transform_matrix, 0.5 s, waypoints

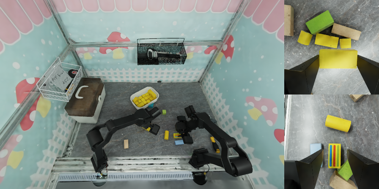R 173 -215 73, -1 37 -93, 100 3 0, 42. L 216 10 88, 18 -10 -98, -51 -86 -1, 55. Camera -124 53 887, 62 -2 -78, -2 -100 1
right matrix: -0.028 1.000 -0.013 0.173 0.928 0.031 0.372 -0.215 0.372 -0.001 -0.928 0.073; gripper: 0.042
left matrix: 0.840 -0.511 0.183 0.216 -0.501 -0.860 -0.100 0.010 0.209 -0.008 -0.978 0.088; gripper: 0.055

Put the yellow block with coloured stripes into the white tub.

right matrix: -0.023 1.000 -0.013 0.173 0.929 0.026 0.370 -0.214 0.371 -0.004 -0.929 0.037
left matrix: 0.778 -0.600 0.187 0.279 -0.592 -0.799 -0.106 0.027 0.213 -0.028 -0.977 0.092; gripper: 0.045
